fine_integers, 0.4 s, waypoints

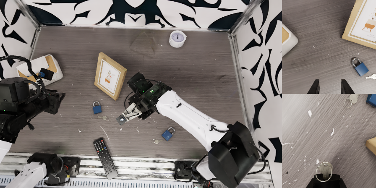R 241 -29 85, 1 31 -95, 76 61 21, 31. L 267 272 177, 61 -15 -78, -27 -96 -2, 32. Camera 66 -47 777, 34 0 -94, 3 -100 1
24105,-2883,8476,-12585,-27075,-4435,3103,26710,27197,17748,28653,-3998,10237,3188

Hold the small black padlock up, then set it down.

22419,-5619,3445,-13203,-26774,-1189,0,25452,27471,16787,28992,-3922,9257,3240
